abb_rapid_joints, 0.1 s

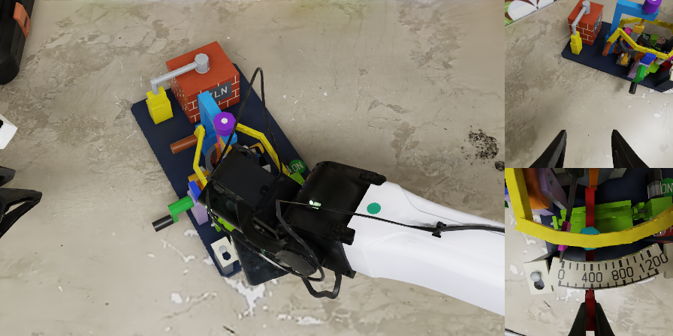R joints 56 97 72 -52 9 35, 213 -23 95, 24 10 -96, 35 -94 -1, 10. L joints 14 58 50 -48 37 43, 261 268 185, 56 -47 -68, -64 -76 0, 43. Camera 11 17 709, 46 -3 -89, -3 -100 2
T_ROB_R: MoveAbsJ [56.0,96.9,72.4,-52.4,9.2,35.3], vmax, fine, tool0;
T_ROB_R: g_MoveTo 9.8;
T_ROB_L: MoveAbsJ [14.2,58.4,49.9,-48.4,36.8,42.8], vmax, fine, tool0;
T_ROB_L: g_MoveTo 42.9;

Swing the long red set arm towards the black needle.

T_ROB_R: MoveAbsJ [58.6,100.7,78.1,-56.5,11.5,45.8], vmax, fine, tool0;
T_ROB_R: g_MoveTo 5.6;
T_ROB_L: g_MoveTo 43.6;
